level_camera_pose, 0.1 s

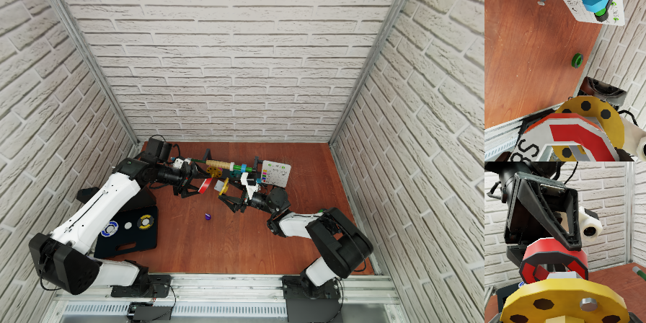R -57 621 378, -94 -18 28, 27 11 96, 76. L -136 605 389, 79 60 15, 52 -78 36, 66. Camera 881, 0 78 63, 100 0 0
R486655344406482528527511596076 L466651347579560515552422536066

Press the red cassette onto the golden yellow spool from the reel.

R486655344406482528527511596069 L468647350583553515546419536059
